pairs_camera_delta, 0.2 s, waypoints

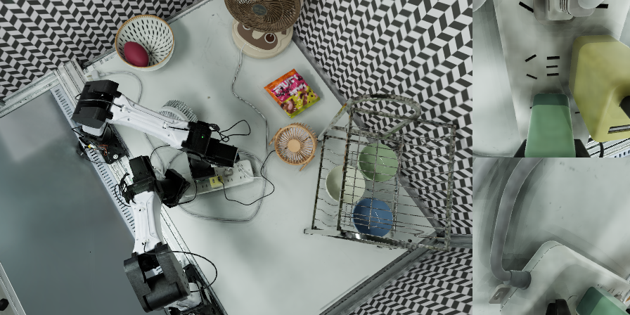R -160 87 1046, 43 -5 90, 43 -87 -25, 0. L -110 50 1026, -8 45 89, 25 87 -42, 26. Camera 1089, 0 -20 -98

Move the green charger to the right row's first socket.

R: position x=-2 y=+17 z=+14 rotation rx=-4.7 ry=-1.4 rz=+0.3 | L: position x=+1 y=+3 z=-15 rotation rx=+3.9 ry=+0.5 rz=+1.3 grip=-11
